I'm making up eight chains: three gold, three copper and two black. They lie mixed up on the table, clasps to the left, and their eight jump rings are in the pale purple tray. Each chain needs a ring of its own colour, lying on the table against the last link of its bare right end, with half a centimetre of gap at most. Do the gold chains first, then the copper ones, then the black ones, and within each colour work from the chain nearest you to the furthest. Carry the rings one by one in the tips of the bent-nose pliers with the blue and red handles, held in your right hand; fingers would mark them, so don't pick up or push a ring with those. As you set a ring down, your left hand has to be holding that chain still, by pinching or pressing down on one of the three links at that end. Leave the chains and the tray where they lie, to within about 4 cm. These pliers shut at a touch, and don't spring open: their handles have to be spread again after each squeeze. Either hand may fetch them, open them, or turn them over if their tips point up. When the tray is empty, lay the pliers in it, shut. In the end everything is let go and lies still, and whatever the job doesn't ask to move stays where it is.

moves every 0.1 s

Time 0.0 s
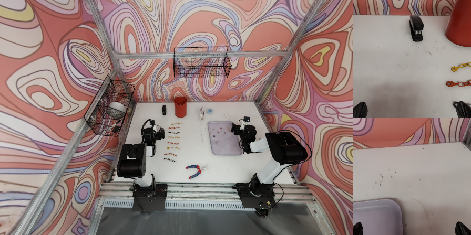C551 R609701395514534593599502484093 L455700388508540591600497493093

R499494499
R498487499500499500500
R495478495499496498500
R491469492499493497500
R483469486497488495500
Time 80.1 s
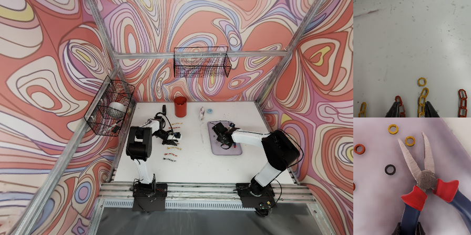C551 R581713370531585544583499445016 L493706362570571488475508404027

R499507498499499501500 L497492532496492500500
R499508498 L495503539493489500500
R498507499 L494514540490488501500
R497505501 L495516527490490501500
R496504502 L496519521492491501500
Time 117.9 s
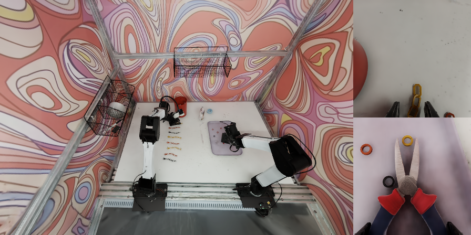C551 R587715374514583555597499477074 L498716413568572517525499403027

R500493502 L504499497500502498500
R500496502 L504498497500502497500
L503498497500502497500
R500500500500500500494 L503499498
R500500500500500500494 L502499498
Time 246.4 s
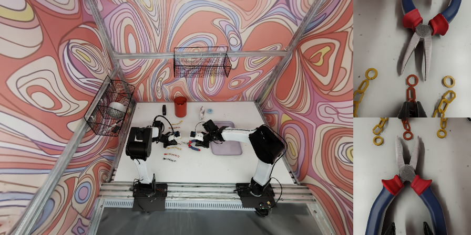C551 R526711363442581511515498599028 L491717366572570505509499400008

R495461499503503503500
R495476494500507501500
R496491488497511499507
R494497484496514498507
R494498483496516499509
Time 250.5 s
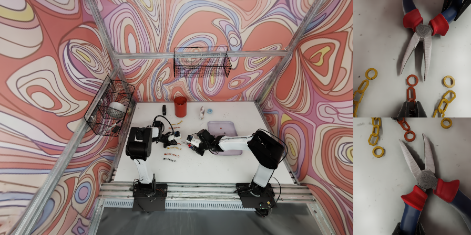C551 R521717355450583524544500590016 L491717366572570505509499400008

R499498501501500500489
R499498500500500500493
R499498501500500500493
R497485502503500504493
R495472504506500508490
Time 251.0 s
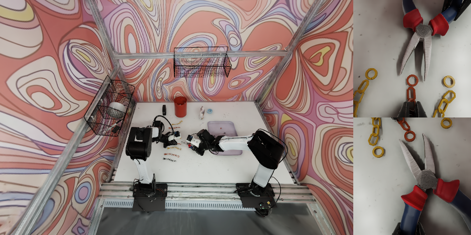C551 R521717355450583524544500590016 L491717366572570505509499400008

R495460504506500508490
R494448505507500508490
R497447508506503507490
R502452509504506505490
R514464511502512504490
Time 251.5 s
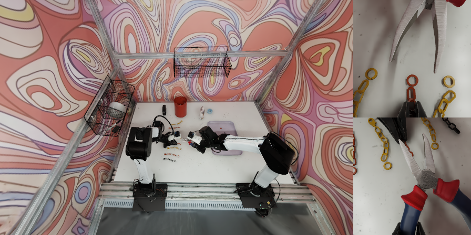C551 R521705355446579528545499590016 L491717366572570505509499400008

R526474513501517502490
R535481516500523502490 L500499500500500500515
R541487515500526501490 L500499500500500500515
R544491515500527500490 L500499499500500500509
R544491516500528500490 L502498499
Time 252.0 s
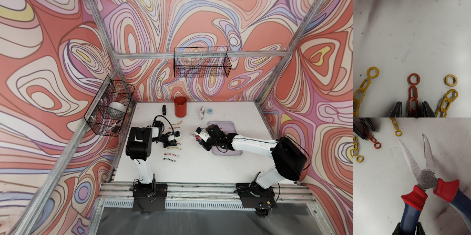C551 R535702359455580539565500576016 L491717367571570506509499400022

R544489517501528501490 L502492501502500499500
R544489517501528501490 L502486503504500499500
R544489517501528501490 L502479505507500499500
R544490517501529501490 L503472506508500498500
R545491516501529501490 L504472504507501497500
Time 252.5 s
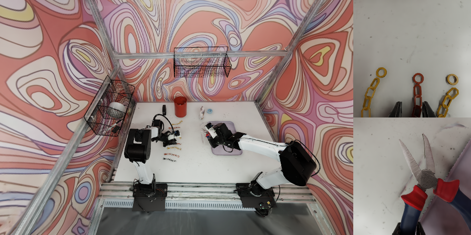C551 R550701365470582549585501552016 L490714368570571510509505401022

R546492515501529500490 L504476502504501497500
R547493514501529500490 L504483501502501497500
R547495514502528500490 L505486502502501497500
R547501513502528499490 L505486505503501497500
R545505512502527499490 L505486506504501496500
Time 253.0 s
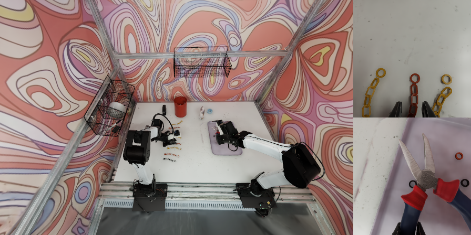C551 R567702369487584553597501523016 L490712367569571509509504401022

R532503510502520499490 L505485506504501496500
R526506509503517499490 L505485506504501496500
R521509509503515499490 L505486506504501496500
R521513509503514499490 L505489505503501497500
R516507509503511499490 L504494502501501497500
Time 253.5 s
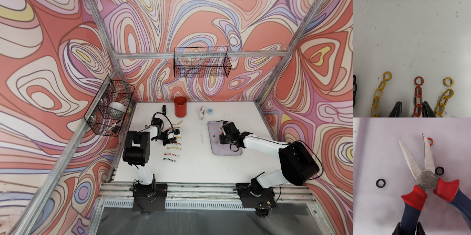C551 R575708370497585552600500507016 L491709368570570511509507401022

R512503510505509500490 L503497500
R509502510506508500490 L502499499
R509504509505507499490
R509505508504507499490
R509503509505507499490
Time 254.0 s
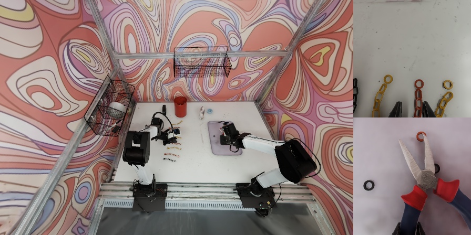C551 R577711370499585552600500503016 L491708368572569511509506401022

R508502509505506499490
R508503508505506499490
R507502508505505499490
R507500508505505499490
R506497508505505499490
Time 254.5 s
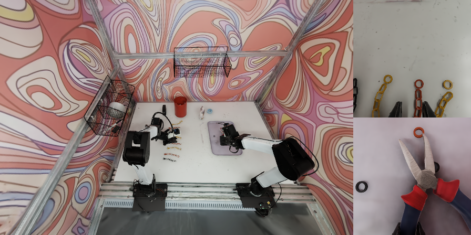C551 R577714371499585553600500502016 L491708368572569511509506401022

R506495508505505499490
R506495507505505499490
R506496507504505499490
R506496506504505499490
R505496505503504499490
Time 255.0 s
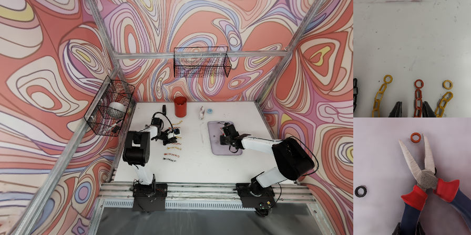C551 R578713372500584555600500499016 L491708368572569511509506401022

R504497504502503499490
R503498502
R501499501
hold
hold
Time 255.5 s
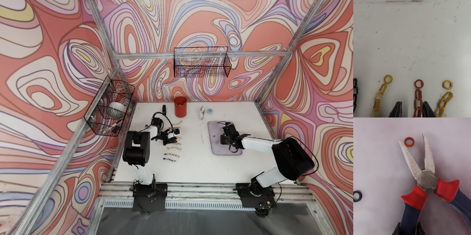C551 R579713372503583556600499497016 L491708368572569511509506401022

hold
R498503499501499500504 L500496503
R498506498 L500492506
R499508498 L500489517499500501500
R499509498 L500491525497500501500
R499506499 L500497533496501501500
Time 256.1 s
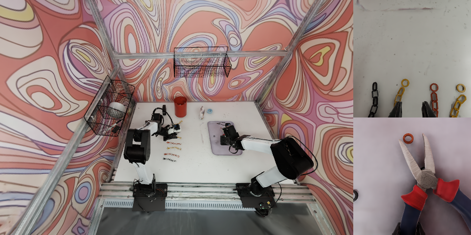C551 R579715372503583556600499496016 L492704376572569512509508401022

R499504500 L499503535495501501500
R499503499 L498506527494501501500
R499503499 L497506528494501501505
R499503498 L497505530494501501505
R499503498 L498505530495501501500
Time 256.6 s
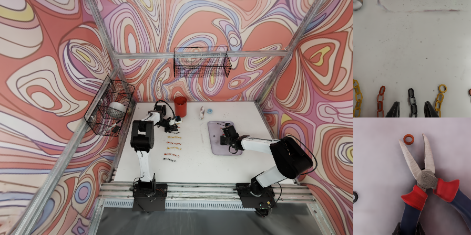C551 R579715372502582557600499496016 L493704392572569508507505400027

R499503498 L497511529495501501500
R499503498 L496516527494501501500
R499502498 L495521523494501500500
L494524517494500500500
L493521506495500500500
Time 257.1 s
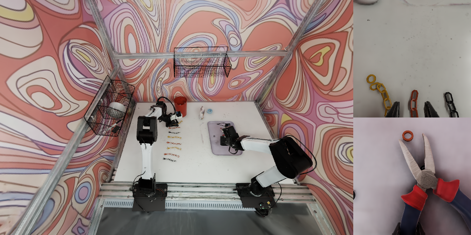C551 R579716372503583556600499496016 L494709404571570504505501400027

L493516502496500500500
R499499500500500500520 L494510500
R500499500500501500520 L494506501
R500500500499501500513 L494505500
L494505499
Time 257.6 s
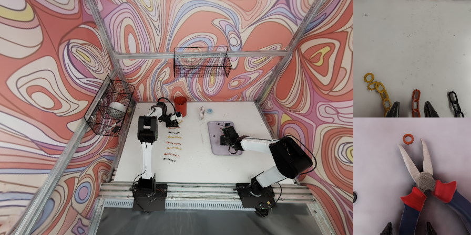C551 R579715372503582557600499496034 L494711404571570503504500400027

R499501498 L494506499
R500501498 L494506499
R499487500501499501507 L495506499
R498473503504499503507 L497504499
R497464504505499503522 L499501499
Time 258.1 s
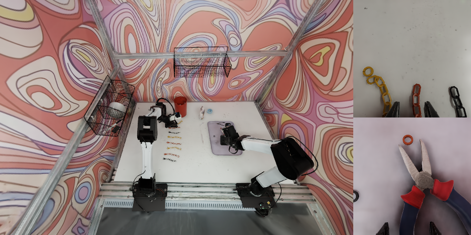C551 R579713372503581558600500496045 L492713404571570503505499400027

R497460504504499503519
R503474502501495501540
R509489499498490499533
R513499497496485498517
R513500498496483498500
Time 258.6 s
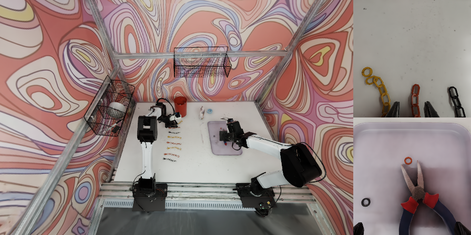C551 R581704375499580560600501501091 L493713404571570502505498400027

R510499498497481498500
R507499497497480499500
R506498498498480499500
R505497499498480500500
R500498498500485500500
